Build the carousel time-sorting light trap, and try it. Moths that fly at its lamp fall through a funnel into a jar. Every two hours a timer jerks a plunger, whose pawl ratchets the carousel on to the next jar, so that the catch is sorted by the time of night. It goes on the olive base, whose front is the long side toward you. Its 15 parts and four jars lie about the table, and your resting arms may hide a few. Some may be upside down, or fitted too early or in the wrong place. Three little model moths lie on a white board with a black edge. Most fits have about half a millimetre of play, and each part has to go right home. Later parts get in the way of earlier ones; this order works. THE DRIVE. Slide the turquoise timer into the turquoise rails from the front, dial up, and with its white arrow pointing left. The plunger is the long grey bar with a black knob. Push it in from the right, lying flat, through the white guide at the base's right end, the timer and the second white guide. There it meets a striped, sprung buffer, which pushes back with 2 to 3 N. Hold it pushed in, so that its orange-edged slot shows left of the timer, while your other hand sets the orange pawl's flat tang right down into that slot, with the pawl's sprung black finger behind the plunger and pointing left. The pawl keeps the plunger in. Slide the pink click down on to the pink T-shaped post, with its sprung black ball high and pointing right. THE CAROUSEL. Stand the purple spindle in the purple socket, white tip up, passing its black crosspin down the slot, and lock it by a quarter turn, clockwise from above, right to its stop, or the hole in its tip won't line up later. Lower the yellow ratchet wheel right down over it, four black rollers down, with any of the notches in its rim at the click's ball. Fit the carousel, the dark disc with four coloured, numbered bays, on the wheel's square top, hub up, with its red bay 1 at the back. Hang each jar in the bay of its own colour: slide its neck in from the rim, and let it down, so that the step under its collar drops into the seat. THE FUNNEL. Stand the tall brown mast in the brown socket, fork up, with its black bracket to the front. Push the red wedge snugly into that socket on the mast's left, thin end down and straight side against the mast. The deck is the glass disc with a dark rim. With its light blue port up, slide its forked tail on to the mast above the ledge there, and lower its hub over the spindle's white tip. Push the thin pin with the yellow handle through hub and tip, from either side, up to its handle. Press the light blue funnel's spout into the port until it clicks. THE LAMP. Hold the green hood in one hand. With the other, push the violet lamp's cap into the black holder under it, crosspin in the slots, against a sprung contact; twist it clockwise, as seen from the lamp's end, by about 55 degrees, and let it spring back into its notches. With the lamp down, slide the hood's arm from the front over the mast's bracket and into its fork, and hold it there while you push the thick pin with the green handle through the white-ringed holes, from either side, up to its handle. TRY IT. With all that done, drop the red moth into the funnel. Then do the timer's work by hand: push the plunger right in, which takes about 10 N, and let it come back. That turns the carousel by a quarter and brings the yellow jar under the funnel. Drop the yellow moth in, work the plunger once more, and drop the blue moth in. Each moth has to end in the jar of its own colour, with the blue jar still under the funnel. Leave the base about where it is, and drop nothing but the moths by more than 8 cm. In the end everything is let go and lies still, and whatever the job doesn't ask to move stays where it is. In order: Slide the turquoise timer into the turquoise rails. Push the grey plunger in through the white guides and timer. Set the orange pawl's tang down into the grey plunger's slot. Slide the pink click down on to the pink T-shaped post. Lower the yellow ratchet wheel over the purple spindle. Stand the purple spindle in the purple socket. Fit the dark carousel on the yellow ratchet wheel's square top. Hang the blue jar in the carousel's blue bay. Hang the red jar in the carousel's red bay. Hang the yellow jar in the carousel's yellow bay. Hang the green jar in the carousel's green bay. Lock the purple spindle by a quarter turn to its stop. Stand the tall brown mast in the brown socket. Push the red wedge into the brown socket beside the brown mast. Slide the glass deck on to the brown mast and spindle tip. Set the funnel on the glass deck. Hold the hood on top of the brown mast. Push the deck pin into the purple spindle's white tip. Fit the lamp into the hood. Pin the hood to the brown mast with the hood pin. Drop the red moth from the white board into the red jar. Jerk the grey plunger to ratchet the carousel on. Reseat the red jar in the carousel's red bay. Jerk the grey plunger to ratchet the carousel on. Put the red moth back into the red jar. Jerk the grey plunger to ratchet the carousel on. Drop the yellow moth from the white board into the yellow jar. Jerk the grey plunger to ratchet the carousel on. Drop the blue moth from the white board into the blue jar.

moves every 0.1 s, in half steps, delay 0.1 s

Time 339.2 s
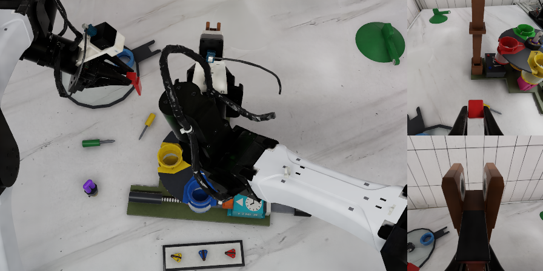C566 R507658357507524597600502492020 L471679359587548492491500400016

R500500500500500500490
hold
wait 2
R500492502
R500484500
R496482503496500499490
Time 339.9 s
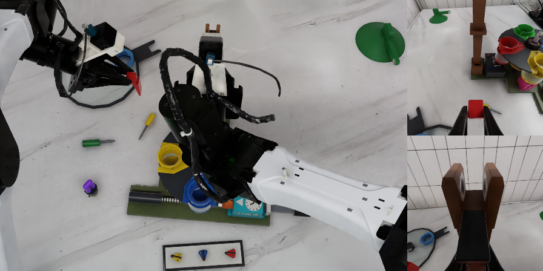C566 R507658357508524597600501492020 L471679359587548492491500400016

R492478503494500499490
R494480503
R496490503
hold
hold
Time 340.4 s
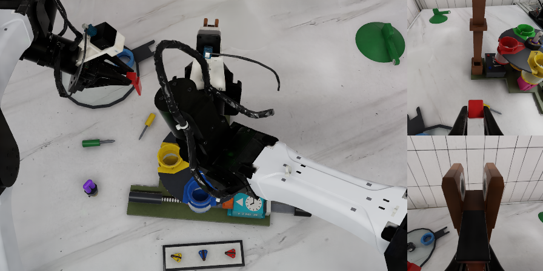C566 R507656357508526596600500492020 L471679359587548492491500400016

R496496501
R496494503
R496494503
R496498503
hold
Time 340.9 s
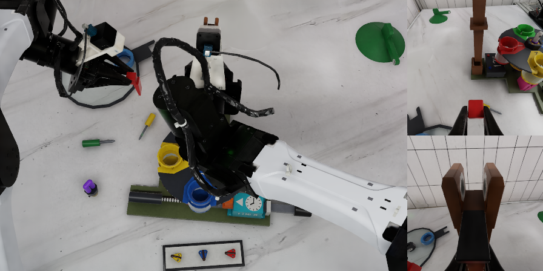C566 R507655357508526596600500491020 L471679359587548492491500400016

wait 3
R500504500
R500504500
R500504500
R500506500
R500506502
R500508502
R500508502
R500508500
R500510500
R500510500
R500512500
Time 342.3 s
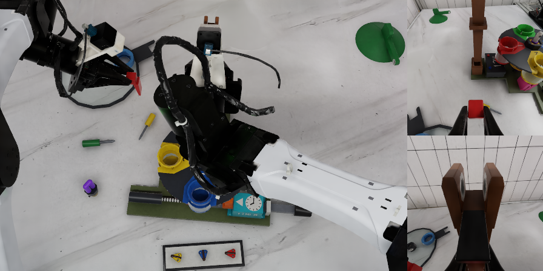C566 R506654357508526596600501492020 L471679359587548492491500400016

R502514500
R502514500
R502514500
R502512500
R502512500
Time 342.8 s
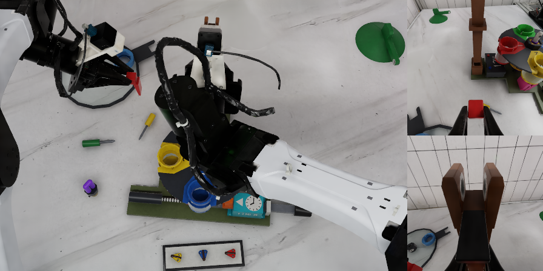C566 R507656357508526596600502492020 L471679359587548492491500400016

R502508502
R500504502
hold
hold
hold
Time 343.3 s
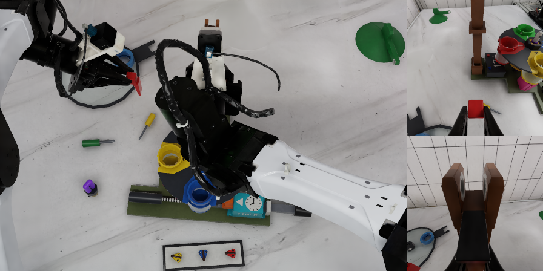C566 R507657358508526596600501492020 L471679359587548492491500400016

hold
hold
R500502500
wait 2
R500504498
R500506498
R500506500
R500504500
hold
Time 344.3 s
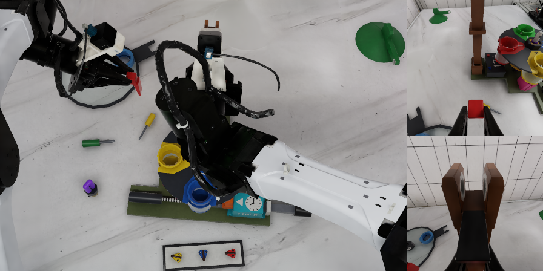C566 R507658358508527596600501492020 L471679359587548492491500400016

R500502500
hold
hold
R500508498
R500512500
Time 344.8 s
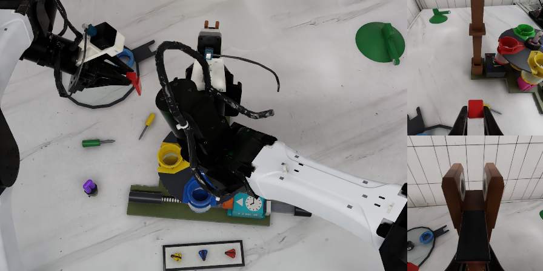C566 R507658358508526596600501492020 L471679359587548492491500400016

R500518500
R500520500
R500514500
R500512498
R500514498
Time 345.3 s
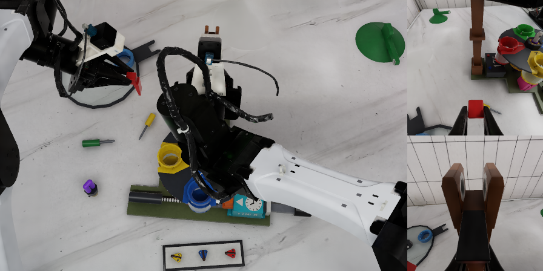C566 R507661358508526596600501492020 L471679359587548492491500400016

R500516498
R500518498500498498490
R500518498
R500516498
R500518500497500496490
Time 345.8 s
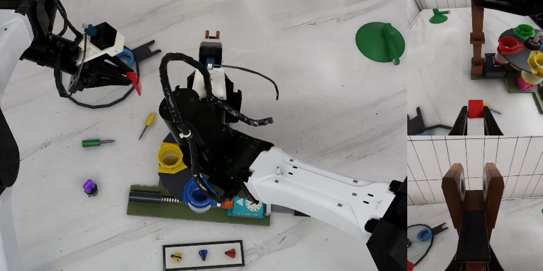C566 R507664357507526596600501492020 L471679359587548492491500400016

R500520500
R500520498
R502522498
R502522498497500496490
R502522498
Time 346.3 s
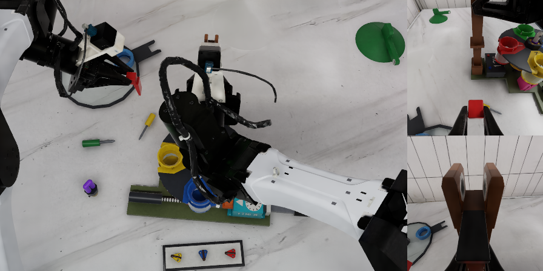C566 R507666357507526596600501492020 L471679359587548492491500400016

R502524498495500495490
R502526498495500495490
R501530496495500495490
R502530498495500495490
R500500500500500500490
hold
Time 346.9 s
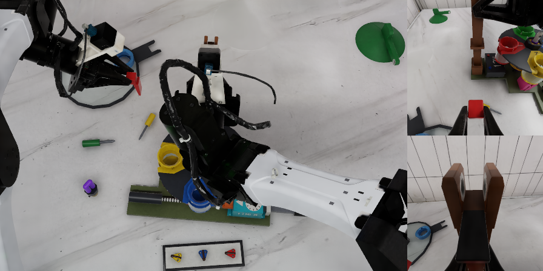C566 R507667357507526596600501493020 L471679359587548492491500400016

hold
hold
R500502500500500500522
R500502500500500500522
R500500500500500500519
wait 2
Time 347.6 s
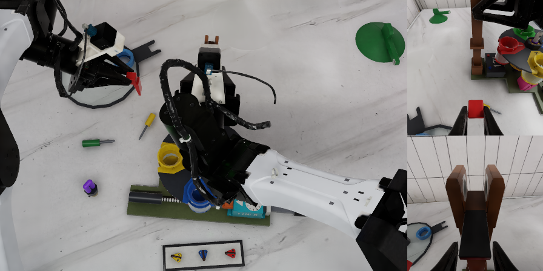C566 R507666357507526596600501493040 L471679359587548492491500400016

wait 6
R500496472 L528502498
R498490446 L556504494
R516474429495494497500 L578504491
R529444419496488499500 L592496493504500497490
R534432443501490504500 L565486503508498497490
R544428455499484504500 L556486510508496497490
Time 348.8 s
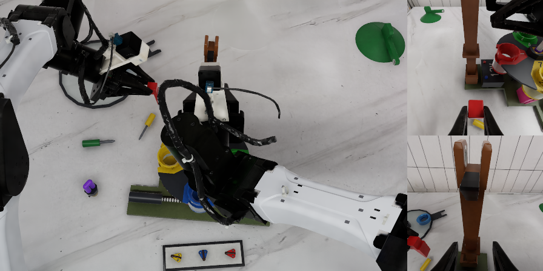C566 R510664347504528596600497497040 L484682354587549488489496401016

R546446457494476499500 L556490512507494495490
R541466462491476493500 L550492509507496495490
R547464463491472495500 L555496506508498497490
R549470463491468493500 L558498508510498497490
R562484453488464490500 L556504508508496497490
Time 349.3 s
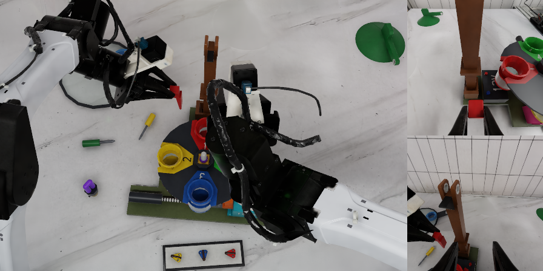C566 R519657341491532594599498510040 L493684354587548489490495401016

R563484449488462490500 L556508508508496497490
R559492447486458490500 L540500514510496499490
R557502446486456490500 L523492517512496498490
R555512444484454488500 L509490519512496500490
R552518440484452488500 L502492516510496501490
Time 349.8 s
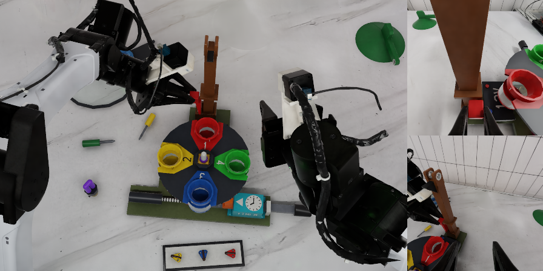C566 R536654333475539588596496529040 L500686353588546489490495401016

R548518439484452488500 L500492512508498501490
R548520437484450488500 L499492510508498501490
R545522433484448490500 L499492508506498501490
R543522431482446490500 L501492508506498501490
R538524426482444490500 L501494504
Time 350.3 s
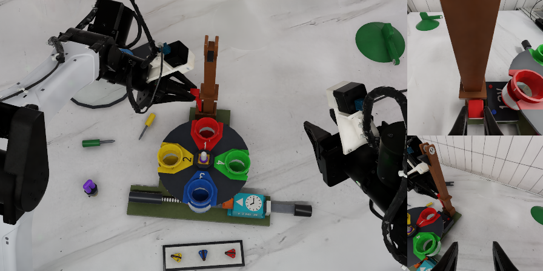C566 R552656325462548579589494546040 L500686355588547491491498400016

R532520423483442492500
R529506421487440496500
R527490421492438497500
R522488424496438499500
R510492428496440501500
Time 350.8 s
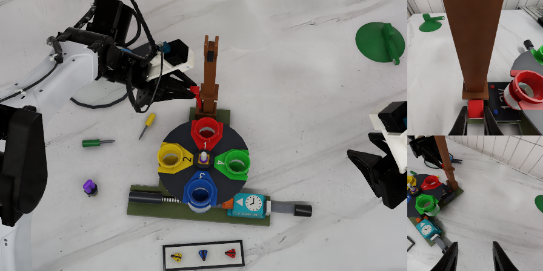C566 R568660316451560564577495563040 L500685355588547492491499400016

R498496432496446503500
R482488444501456506500
R483480450503464506500
R486476458505470505500
R495478466503476506500
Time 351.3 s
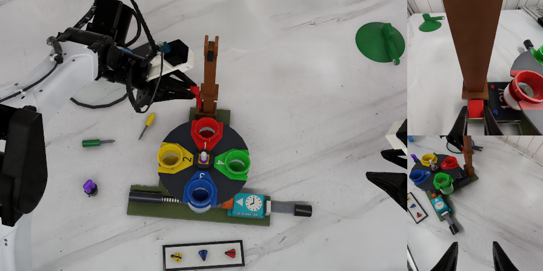C566 R573663309440564549563499578040 L500685355588547492491499400016

R494482469503480506500
R492480469503482506500
R492478471503484508500
R492478473501484508500
R490478475501486508500
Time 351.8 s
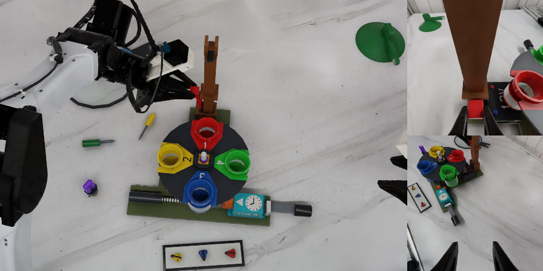C566 R576663307438565544556498583040 L500685355588547492491499400016

R485478480501488508500
R481476482501492508500
R482476484501494508500
R482478486501496510500
R482478488499498510500
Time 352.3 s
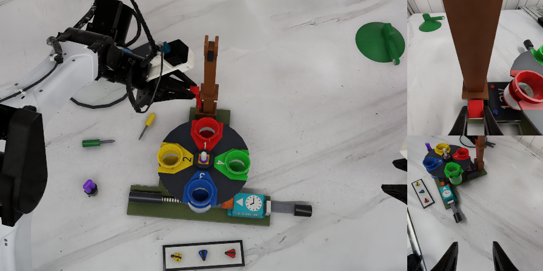C566 R577663305436565541552497585040 L500685355588547492491499400016

R484478488499498510500
R484480490499500508500
R489486493499500508500
R491492495
R495494497
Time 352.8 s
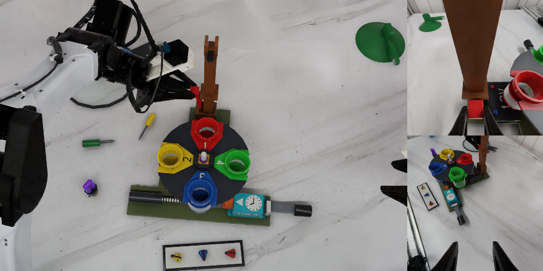C566 R575661304433563540552501585040 L500685355588547492491499400016

hold
hold
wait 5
L502506500
L504512499
L504512501
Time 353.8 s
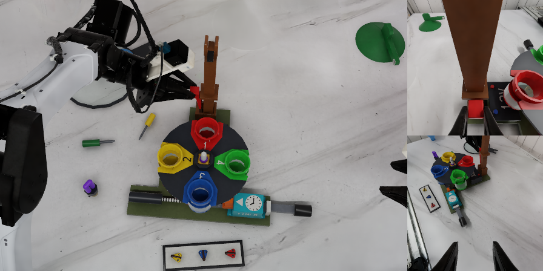C566 R575660304433562540552501585040 L500686355588547492491499400016

L503510504
L503508506
L503508506
L503508506
L503510506
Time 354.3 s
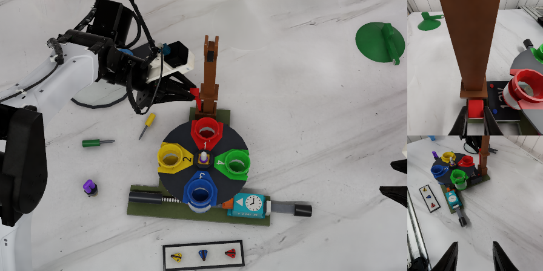C566 R575660304433562540552501585040 L500686355588547492492499400016

L503510506
L503512504
L502512502
L502512502
L502512502
